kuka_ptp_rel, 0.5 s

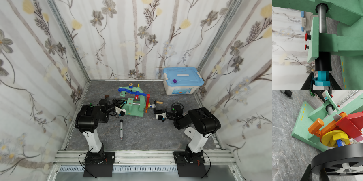R joints 14 104 24 57 -48 -67, 316 -102 70, 43 86 -27, 68 -11 73, 13. L joints -2 108 33 61 52 92, 388 163 109, 57 -81 -16, -21 4 -98, 24. Camera -126 60 897, 63 0 -78, 0 -100 0

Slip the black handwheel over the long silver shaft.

R: PTP_REL {A1 2.20, A2 1.07, A3 1.07, A4 0.94, A5 2.01, A6 1.27}
R: GRIP(0.0)
L: GRIP(10.6)
